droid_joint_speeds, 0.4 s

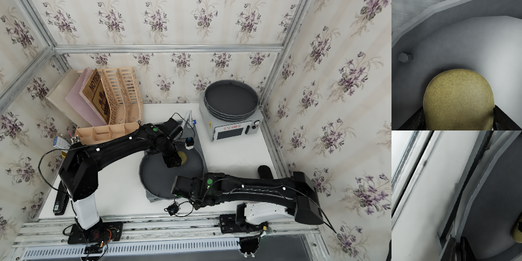R joints 73 68 48 -53 16 -50, 106 -84 111, 35 21 -91, 77 49 41, 5. L joints -48 109 88 -52 8 24, 272 -24 108, 11 -30 -95, -95 -30 -1, 68. Camera -151 -71 844, 62 -6 -78, -7 -100 2

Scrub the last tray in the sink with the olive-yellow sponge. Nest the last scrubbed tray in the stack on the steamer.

[0.00, 0.00, 0.00, 0.00, 0.00, 0.00, 1.00, 0.00, -0.04, -0.05, 0.01, 0.00, 0.00, 0.69]
